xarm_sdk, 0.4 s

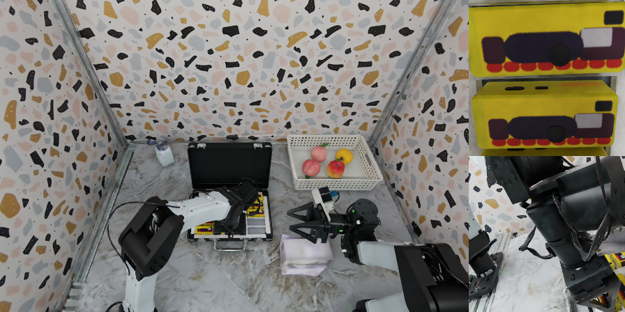R 240 -120 197, 8 100 0, 93 -7 -35, 59. L 292 64 30, 18 2 -98, 0 -100 -2, 60. Camera -126 47 873, 67 0 -74, 1 -100 0
right.set_servo_cartesian([240.2, -119.6, 196.5, -90.5, -69.5, -4.0])
right.set_gripper_position(532)
left.set_servo_cartesian([291.7, 64.1, 30.3, -178.9, -10.5, 0.0])
left.set_gripper_position(537)

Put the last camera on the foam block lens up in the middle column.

right.set_servo_cartesian([240.2, -119.6, 196.5, -90.5, -69.6, -4.0])
right.set_gripper_position(536)
left.set_gripper_position(651)
